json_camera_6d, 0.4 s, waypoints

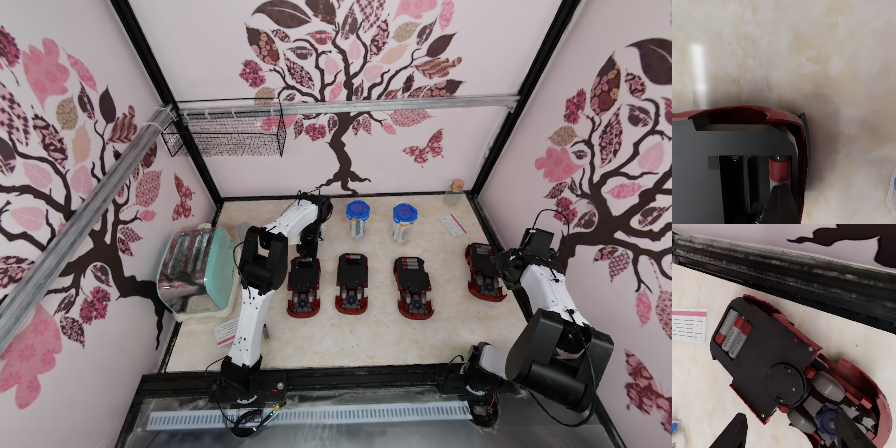R 513 137 827, 28 15 95, 37 90 -25, 54. L -112 113 948, -24 68 69, -1 -71 70, 0. Camera 860, -3 -65 -76
{"right": {"position": [0.513, 0.137, 0.827], "rotation": [0.887, -0.418, -0.198, 0.367, 0.896, -0.250], "gripper": 0.054}, "left": {"position": [-0.112, 0.113, 0.948], "rotation": [-0.971, -0.157, -0.179, -0.014, -0.713, 0.701], "gripper": 0.000}}

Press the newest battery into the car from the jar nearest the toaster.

{"right": {"position": [0.513, 0.137, 0.827], "rotation": [0.887, -0.418, -0.198, 0.367, 0.896, -0.250], "gripper": 0.055}, "left": {"position": [-0.125, 0.090, 0.928], "rotation": [-0.962, -0.202, -0.182, 0.017, -0.712, 0.702], "gripper": 0.014}}
